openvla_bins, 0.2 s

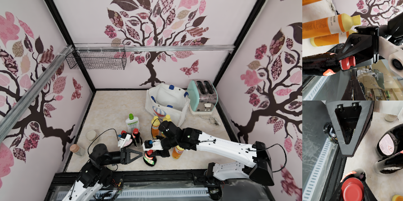R -2 273 639, -72 56 40, -23 -74 63, 29. L -57 272 608, 99 -4 16, 12 -50 -86, 0. Camera 856, 0 -64 -76

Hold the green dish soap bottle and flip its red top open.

128 129 129 128 128 128 0 130 131 130 128 128 127 0
